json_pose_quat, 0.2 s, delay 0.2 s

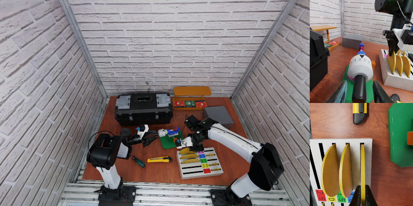R 224 -110 114, -8 14 -99, 99 13 -6, 4. L 298 107 139, 31 -95 -4, -95 -31 10, 39. Camera -91 82 894, 65 3 -76, 3 -100 -2
{"right": {"position": [0.224, -0.110, 0.114], "rotation": [0.075, -0.659, -0.747, -0.028], "gripper": 0.004}, "left": {"position": [0.298, 0.107, 0.139], "rotation": [0.435, 0.604, -0.395, 0.539], "gripper": 0.039}}

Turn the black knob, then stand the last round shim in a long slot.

{"right": {"position": [0.221, -0.115, 0.104], "rotation": [0.065, -0.659, -0.748, -0.041], "gripper": 0.000}, "left": {"gripper": 0.040}}
